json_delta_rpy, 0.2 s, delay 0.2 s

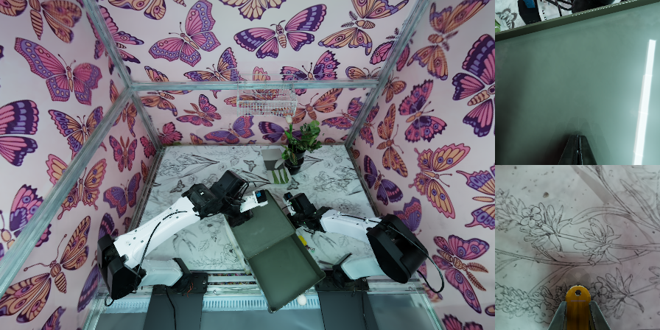R 248 -147 28, 41 22 -88, 43 -90 -2, 20. L 174 38 223, 12 -58 -81, -98 -21 0, 0. Camera -153 47 902, 64 0 -77, -1 -100 -1

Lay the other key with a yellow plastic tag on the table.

{"right": {"grip": 0.39}, "left": {"position": {"x": 0.0, "y": 0.6, "z": 0.0}}}
